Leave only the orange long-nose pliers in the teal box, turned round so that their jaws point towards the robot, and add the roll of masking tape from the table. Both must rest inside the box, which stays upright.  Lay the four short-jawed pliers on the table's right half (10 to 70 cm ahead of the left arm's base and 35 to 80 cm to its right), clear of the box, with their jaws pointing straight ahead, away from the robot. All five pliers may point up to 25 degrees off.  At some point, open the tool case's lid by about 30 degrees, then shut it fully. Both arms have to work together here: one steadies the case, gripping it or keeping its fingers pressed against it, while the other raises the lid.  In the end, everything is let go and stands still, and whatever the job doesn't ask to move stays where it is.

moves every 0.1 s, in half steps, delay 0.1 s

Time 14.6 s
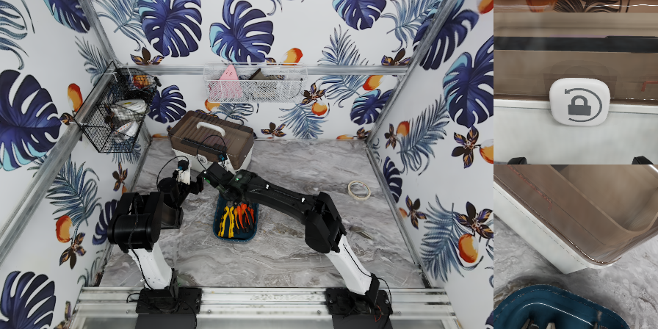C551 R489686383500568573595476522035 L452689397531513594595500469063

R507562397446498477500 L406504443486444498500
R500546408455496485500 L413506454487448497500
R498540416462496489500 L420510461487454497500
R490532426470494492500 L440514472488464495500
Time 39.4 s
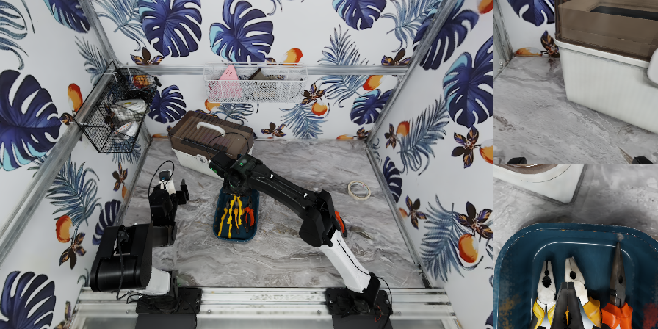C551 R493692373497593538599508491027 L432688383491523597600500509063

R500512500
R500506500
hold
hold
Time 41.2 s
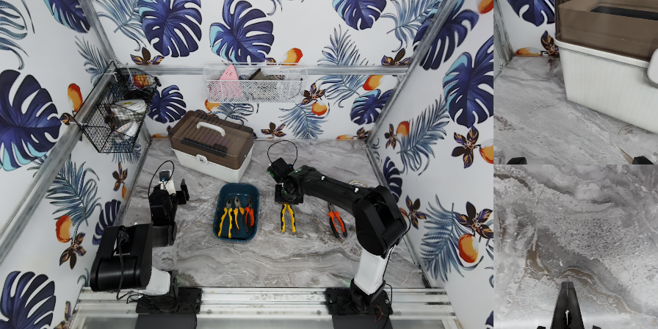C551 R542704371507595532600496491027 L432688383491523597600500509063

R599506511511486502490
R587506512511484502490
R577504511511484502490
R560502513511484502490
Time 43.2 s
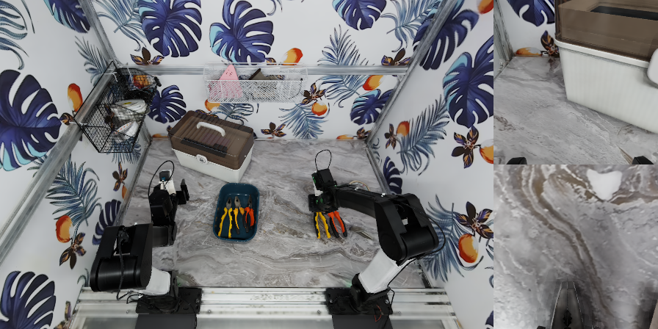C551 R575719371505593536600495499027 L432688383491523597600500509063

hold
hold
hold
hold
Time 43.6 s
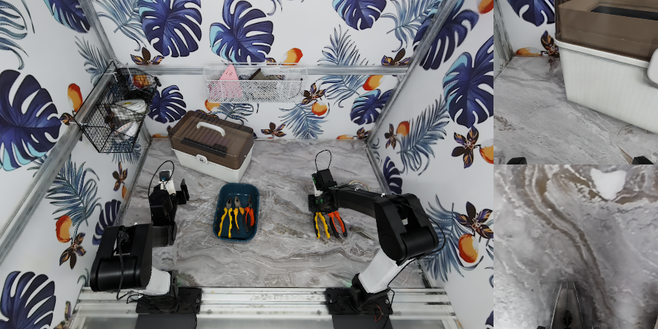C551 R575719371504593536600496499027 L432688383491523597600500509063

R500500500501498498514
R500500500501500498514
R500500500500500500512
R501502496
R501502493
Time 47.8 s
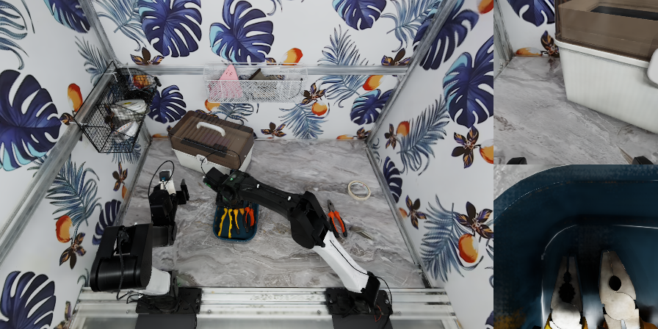C551 R485711370492594532599511492032 L432688383491523597600500509063

R496516502499494507500
R495518503499494507500
R485504505501494511500
R486498507501494508500
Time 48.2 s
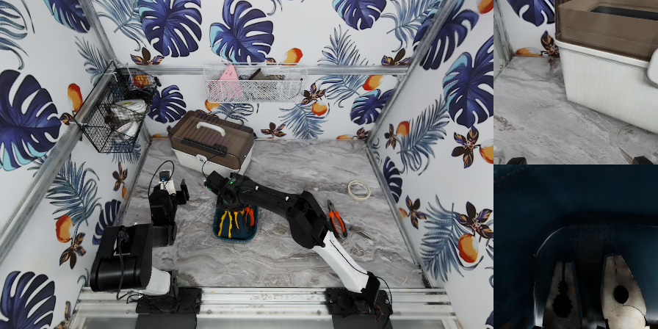C551 R485716370491594532599512492032 L432688383491523597600500509063

R490502505499494507500
R492504503499494504500
R492510506499494504500
R492512506497496503500
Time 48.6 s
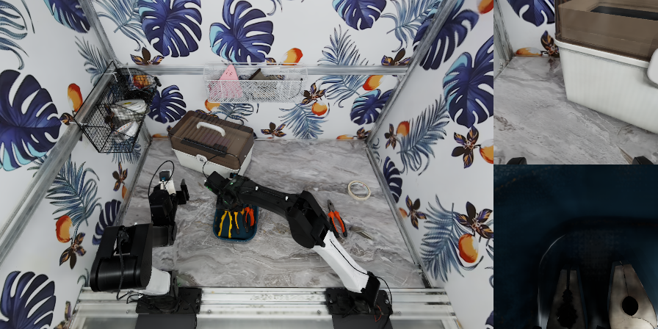C551 R484717371489594533599514493032 L432688383491523597600500509063

R493518508
R496516505
R495508503497496503500
R497506500496496502500
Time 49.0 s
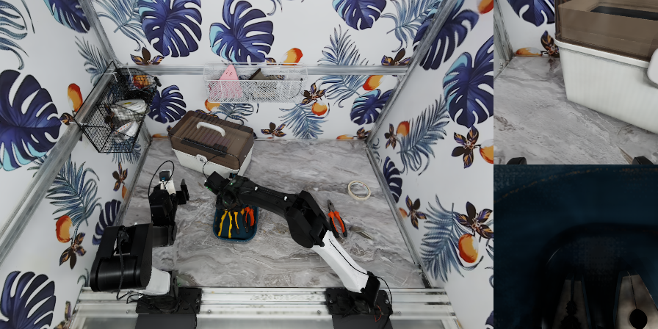C551 R483719372489594533599515492032 L432688383491523597600500509063

R497506500496494502500
R497506500496496502500
R497506500496496502500
R498504499
hold
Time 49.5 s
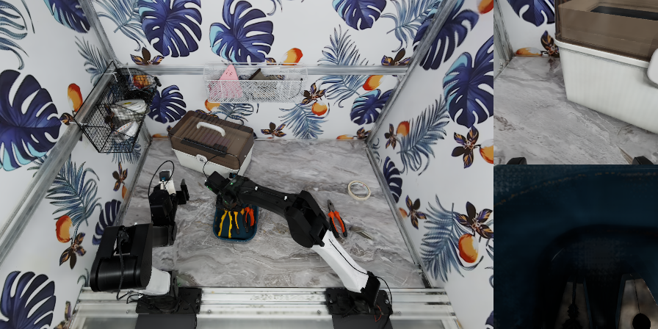C551 R483719372488594532599515493032 L432688383491523597600500509063

hold
hold
hold
hold
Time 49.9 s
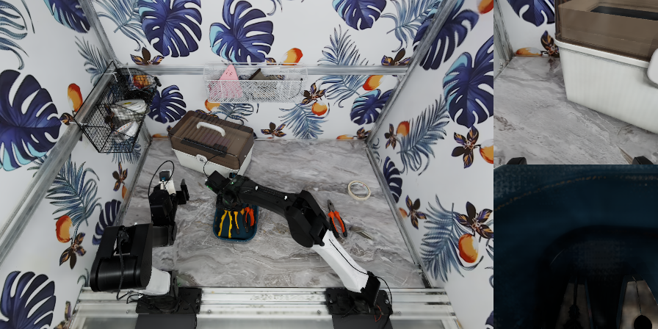C551 R483719372487594532599516494032 L432688383491523597600500509063

hold
R500502500
R500500500
R500500500500500500468
R500500500500500500468
R498500499500500500473
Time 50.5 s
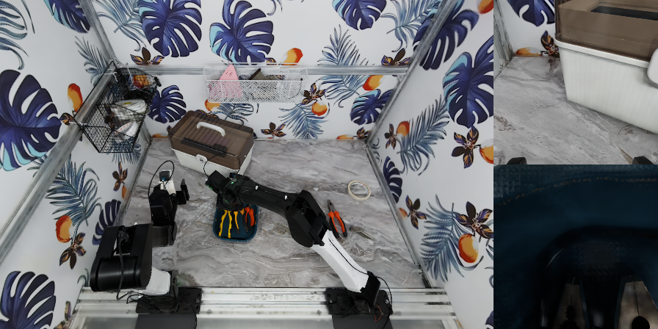C551 R483719372487594531599515494028 L432688383491523597600500509063

R498500499500500500473
R498498499500500500473
R497488503506500500490
R496476507508500499490
R498458511514502499490
R501440520518504500490
R511416520520504499490
R520396520517504499490
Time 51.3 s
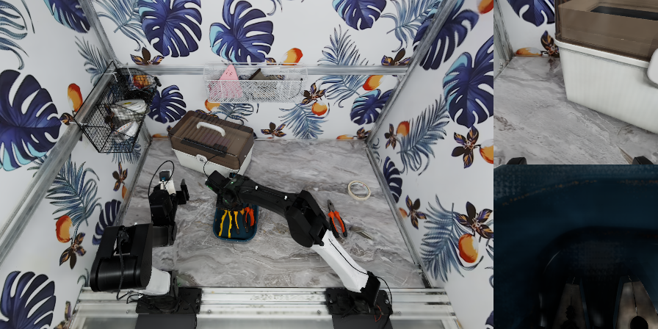C551 R483719372488594532599514494028 L432688383491523597600500509063

R530372518517502499490
R535350517518502500490
R536344513517502502490
R538334514520502504490
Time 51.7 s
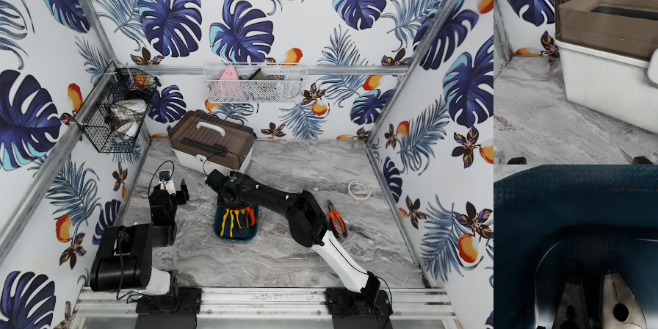C551 R485717372491595531599511494028 L432688383491523597600500509063

R534344516519502506490
R527360518519502509490
R514382517518502510490
R508398515518502510490
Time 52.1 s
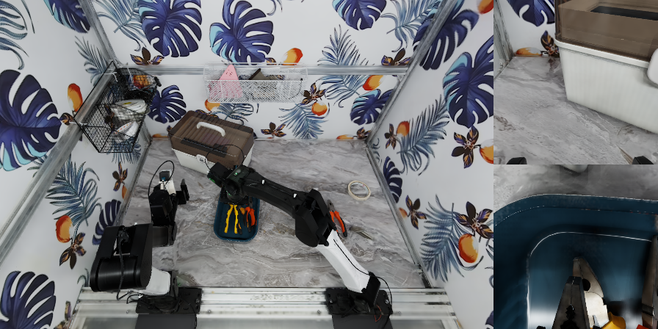C551 R490707372495595532600507494028 L432688383491523597600500509063

R504402514519502511490
R501402517518502513490
R501402517519502514490
R500402516519502514490
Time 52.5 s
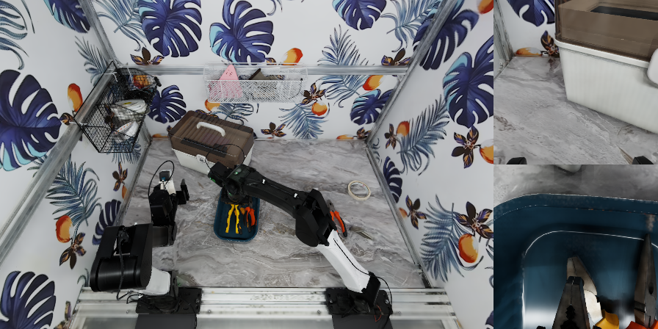C551 R491706371496595531600506494028 L432688383491523597600500509063

R500406516518502513490
R500424513514502512490
R498450509509500508490
R499480504
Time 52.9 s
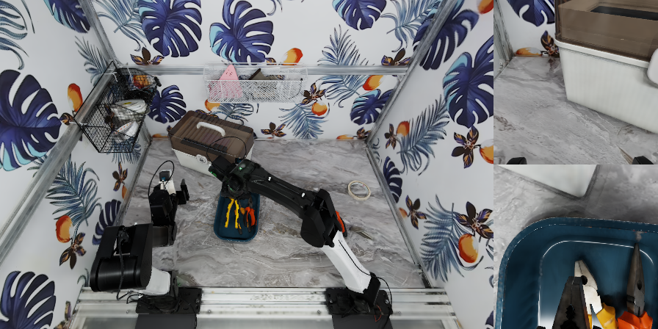C551 R491696373491592538599512494028 L432688383491523597600500509063

hold
R499506502
R500506500
R500506500
R498506499
R498506499
R498506499
R498506499
R498506499
R498506499
R498506499
R498506499
R498506499
R500504500
R500504500
R511506499
R525506498
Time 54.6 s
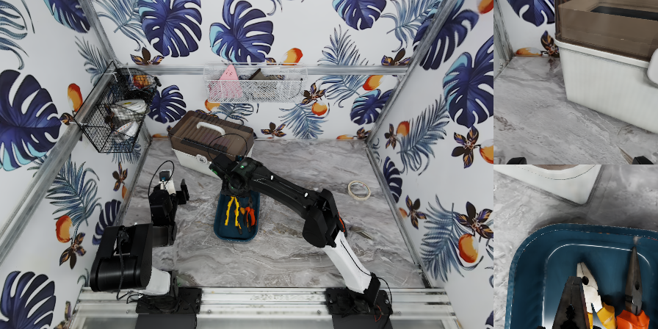C551 R491694374491591539599512495028 L432688383491523597600500509063

R555506497
R575488499500498503490
R598468503502498507490
R610462507504496511490
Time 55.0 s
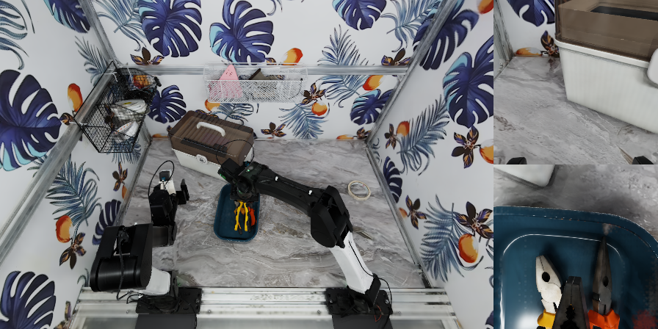C551 R501700372496594535600507494028 L432688383491523597600500509063

R622474505502494510490
R626492501502492507490
R618512498500490506490
R608524498500488506490
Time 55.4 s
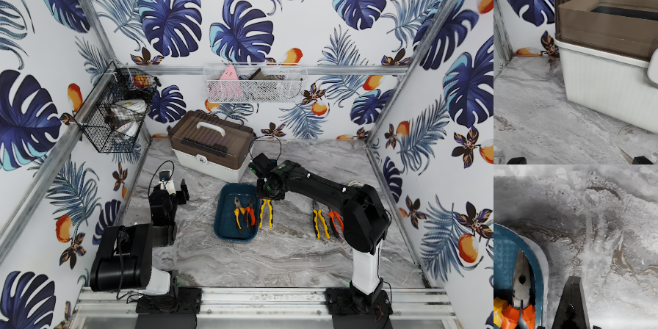C551 R522698372494594534599509492028 L432688383491523597600500509063

R594532499500486506490
R587534501500486506490
R575532502502486507490
R565528501502486507490
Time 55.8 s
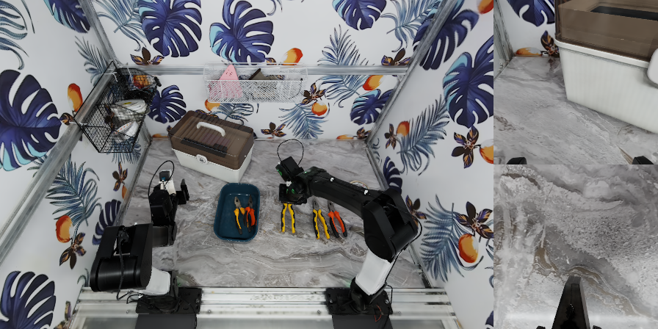C551 R544705371494595531599508493028 L432688383491523597600500509063

R551524502503488505490
R538520501503488505490
R521520503503490505490
R513520500503490505490
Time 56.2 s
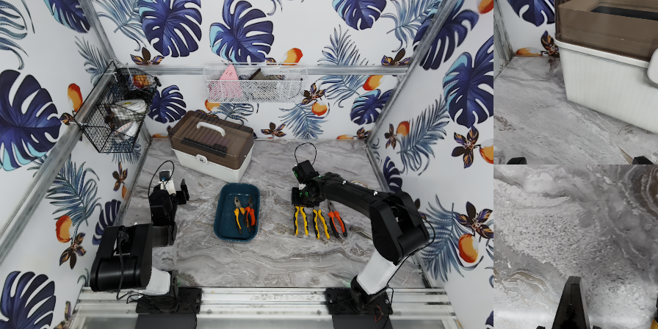C551 R555710370493595530600508496028 L432688383491523597600500509063

R504520501503492505490
R503522500503494505490
R500522500500496506490
R497526500
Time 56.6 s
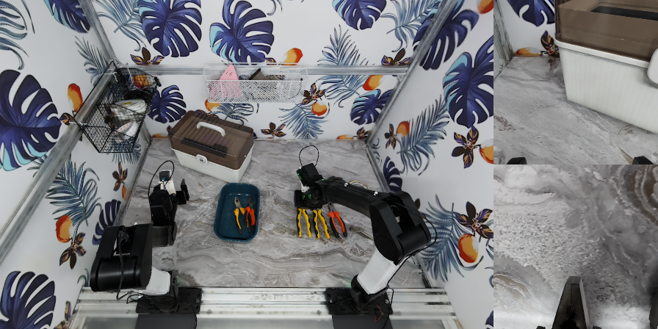C551 R557714370492595531600509498028 L432688383491523597600500509063

R494526500
R494532498
R495530493
R497528492
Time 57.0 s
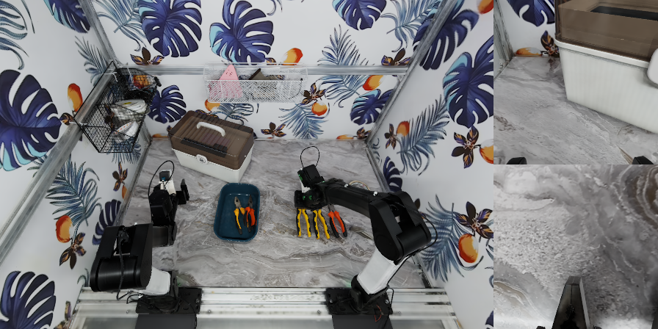C551 R558715371491594533599510499028 L432688383491523597600500509063

R497522492
R497520492
R497522492494498500490
R498520490
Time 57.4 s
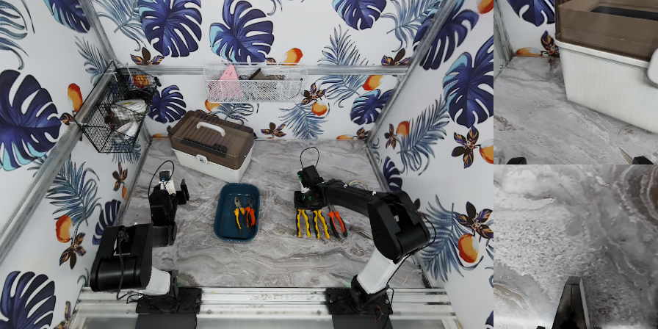C551 R557716371490594533599511499028 L432688383491523597600500509063

R499512492
R500504497
hold
hold
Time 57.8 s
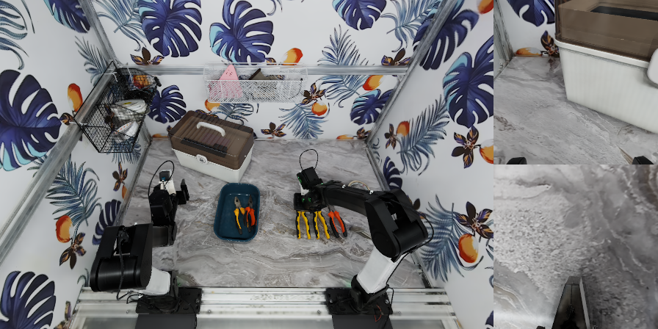C551 R557718370490595531599511499028 L432688383491523597600500509063

hold
R499500502500500500514
R500500500500500500513
R500500500500500500512
hold
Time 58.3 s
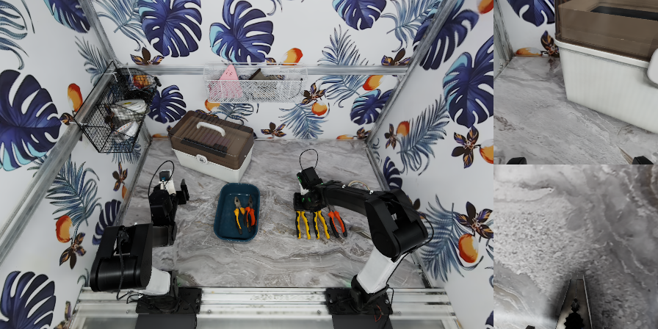C551 R557718371489594532599511500040 L432688383491523597600500509063

hold
hold
R498488496
R495474496500498497500
R483448496501496496500
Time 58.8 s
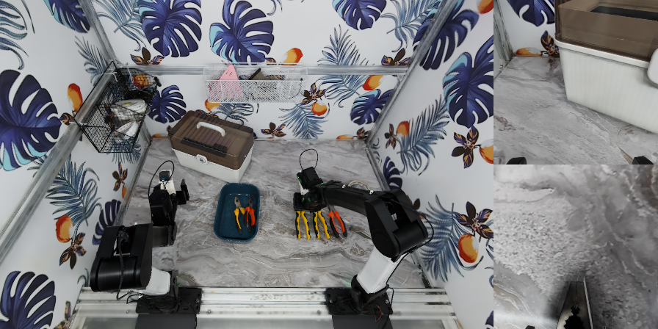C551 R557718371489594531599511499040 L432688383491523597600500509063

R472424499505494494500
R439410495507492492500
R413408488508490491500
R388420480506492487500
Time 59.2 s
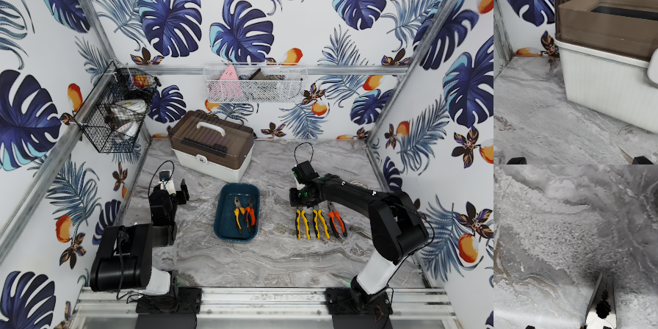C551 R550708372489594533599510505040 L432688383491523597600500509063

R380432473503494484500
R376458475501498480500
R379480475501500477500
R385504475500502476500
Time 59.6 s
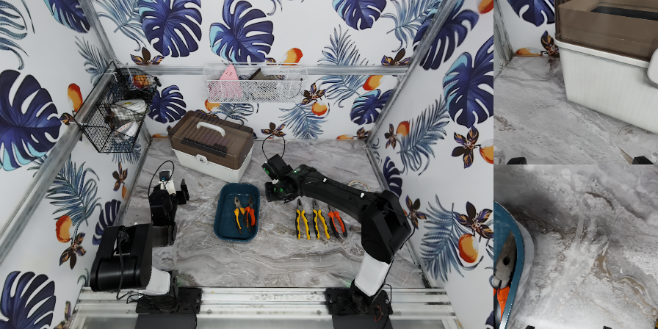C551 R528696371487592538599508515040 L432688383491523597600500509063

R385516477501502477500
R398526483503502479500
R410532485504502480500
R440546496504502483500
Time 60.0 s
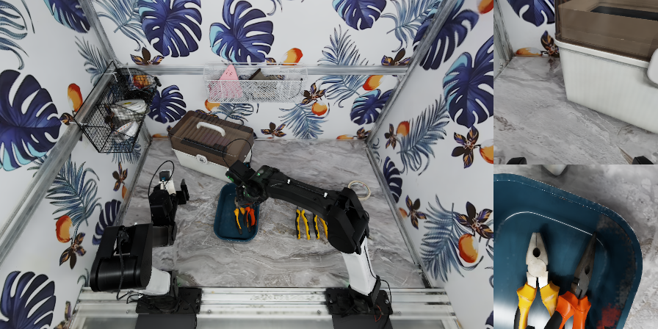C551 R502697368492592539598500521040 L432688383491523597600500509063

R459554507503504484500
R486562517503506487500
R498562524503506490500
R507550522504506493500
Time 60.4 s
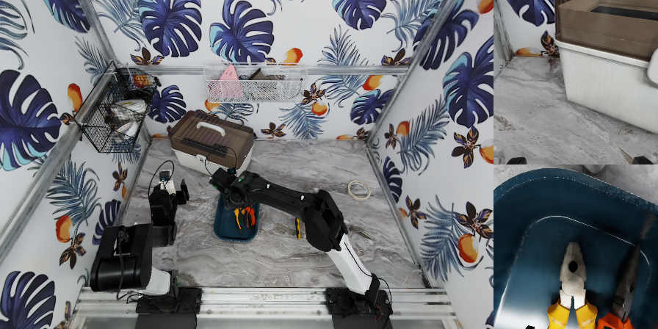C551 R493705368496592539597494523040 L432688383491523597600500509063

R504538520504504495500
R507528517504504495500
R511526512502504494500
R512524508501504493500
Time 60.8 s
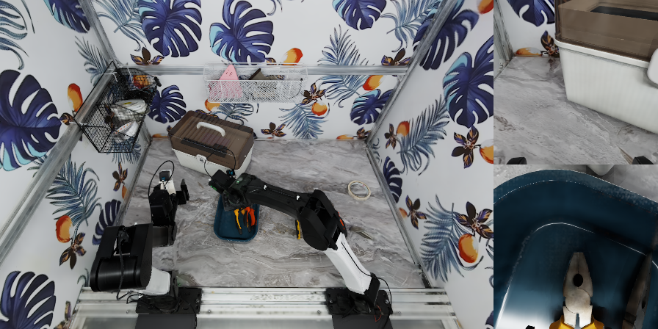C551 R492708370496592540597495522040 L432688383491523597600500509063

R515522505502504491500
R513522503502504491500
R513522503502504491500
R511520502501502493500
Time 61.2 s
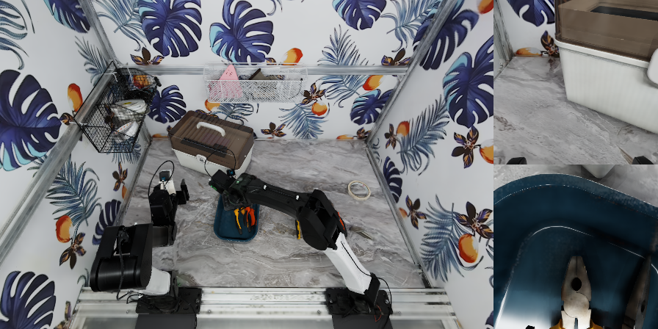C551 R492709370496591541597494522040 L432688383491523597600500509063

R510516501
R506506500
hold
R499496502
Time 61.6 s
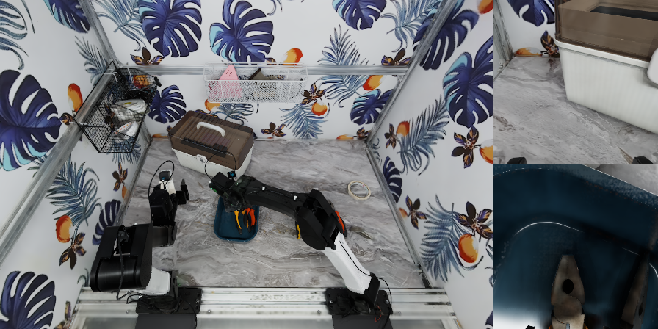C551 R493711370499591541597491521040 L432688383491523597600500509063

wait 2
R500506503499498502500
R498514506499496502500
R498522506
R496524507500494500500
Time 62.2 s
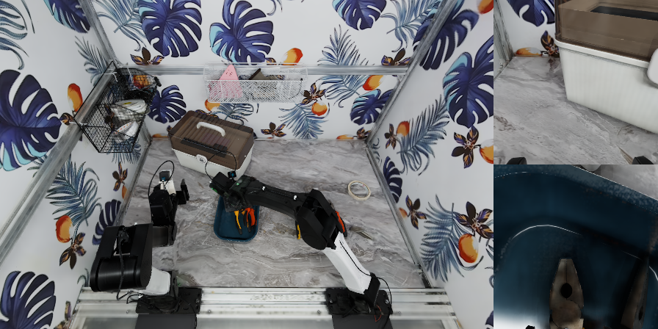C551 R494712371499591541597491521040 L432688383491523597600500509063

R495526506498494499500
R493528508497494500500
R493526508
R494522510
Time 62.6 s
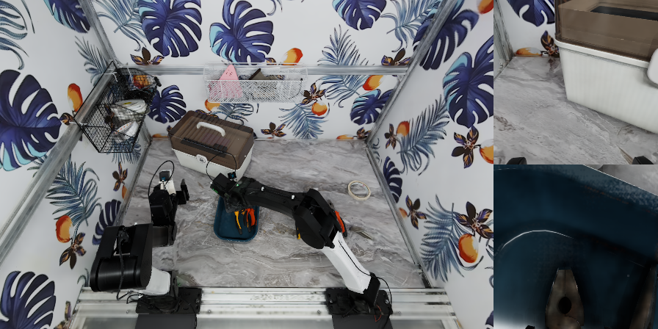C551 R494715372499591541597491522040 L432688383491523597600500509063

R493520508
R492520506
R492514501
R491510498
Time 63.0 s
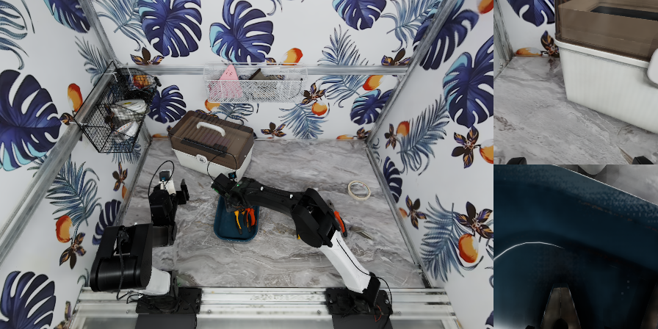C551 R494718374499591542597491521040 L432688383491523597600500509063

R493506496
R493504496
R493504496
R494504495
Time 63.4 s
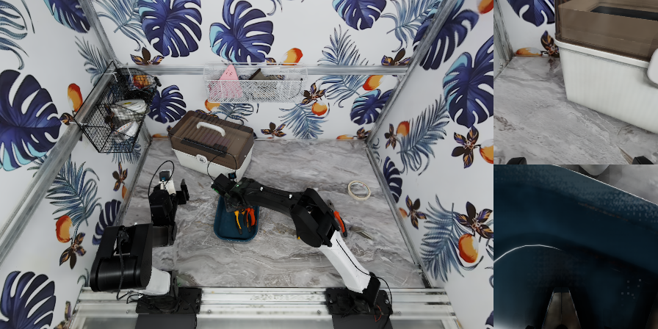C551 R494719374499591542597491521040 L432688383491523597600500509063

R495504496
R497502497
R497502500
hold
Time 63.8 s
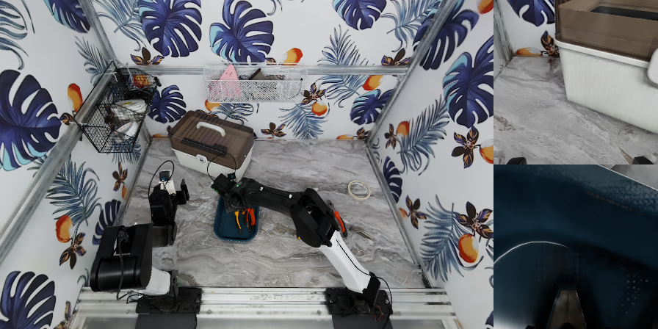C551 R493719374498591540597492523040 L432688383491523597600500509063

hold
R499500502500500500460
R499500502500500500460
R500500500501500498478
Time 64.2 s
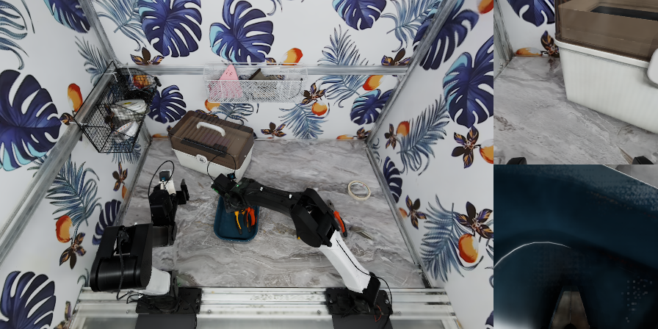C551 R493719374497591540597492524023 L432688383491523597600500509063

R500500500501500498477
R500500500501500498477
R489496501501504498490
R479492500501508498490
R468486504503512500490
R466480505502514501490
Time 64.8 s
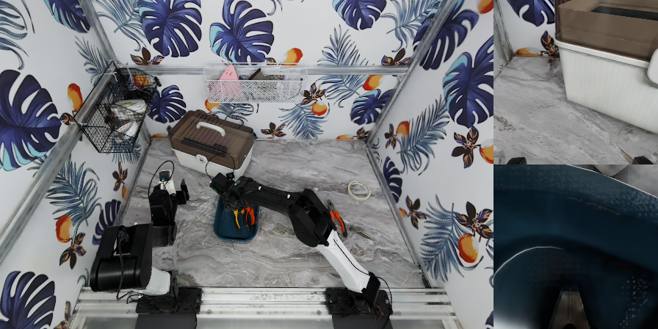C551 R491719375499592540597491522024 L432688383491523597600500509063

R470464501503512503490
R476448495502510504490
R487428491503506505490
R494410492503504508490
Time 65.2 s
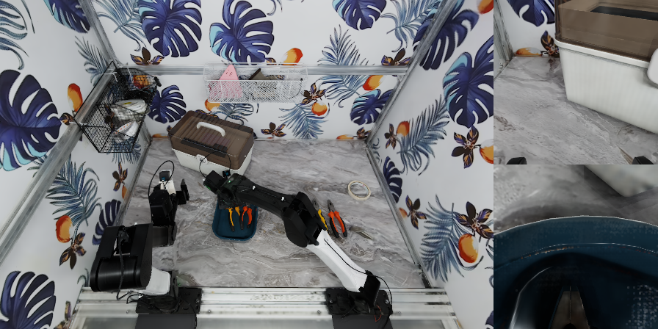C551 R487719377501592539598492518024 L432688383491523597600500509063

R499390492506502511490
R502374491510502513490
R502362494513502516490
R501348498514502520490
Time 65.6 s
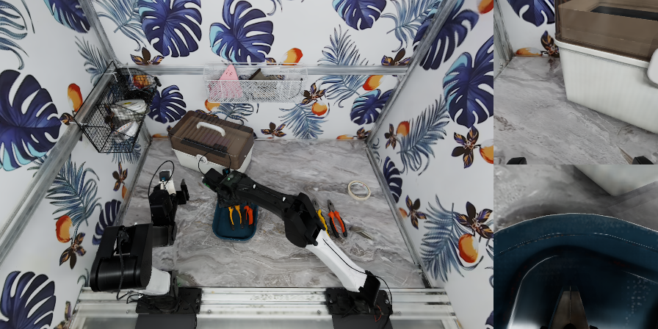C551 R488715376503593538598490517024 L432688383491523597600500509063

R499350502517502523490
R496362502516502522490
R496386502513502519490
R497412500511502515490
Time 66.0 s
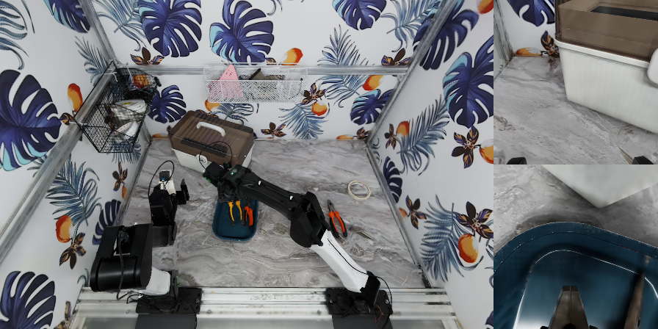C551 R488705376499591540598494517024 L432688383491523597600500509063

R498422499510502513490
R496422499510502513490
R496424499510502513490
R496422499510502513490
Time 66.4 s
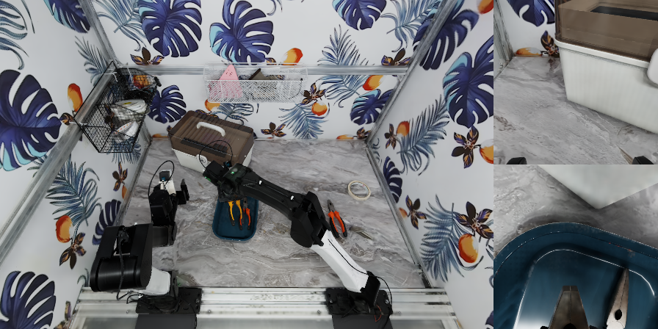C551 R488704376499591540598494517024 L432688383491523597600500509063

R494424500511502515490
R495432503510502513490
R495450503508500509490
R496482502505500504490
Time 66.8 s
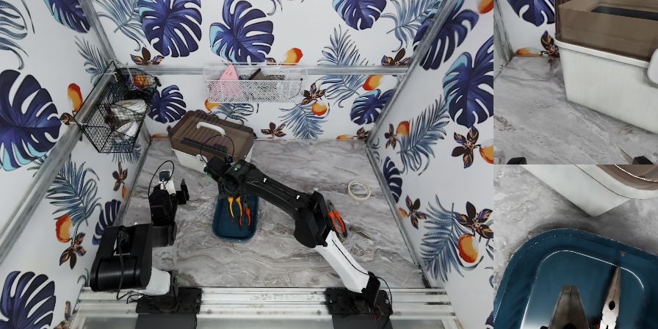C551 R488695376494590543599498516024 L432688383491523597600500509063

R497508500
R498516499
R498516499
R497516500
R498514499
R500514500
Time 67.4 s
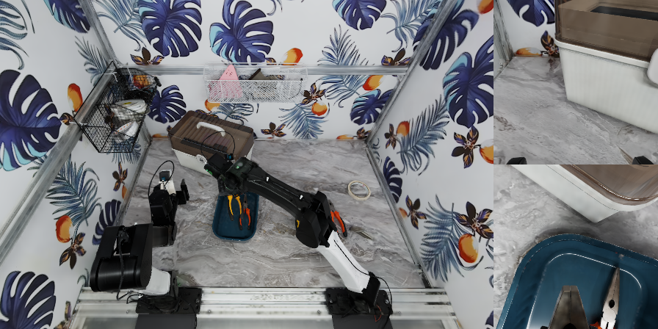C551 R488692376493589545599500516024 L432688383491523597600500509063

R500514500
R502510501
R499504502
R499504502
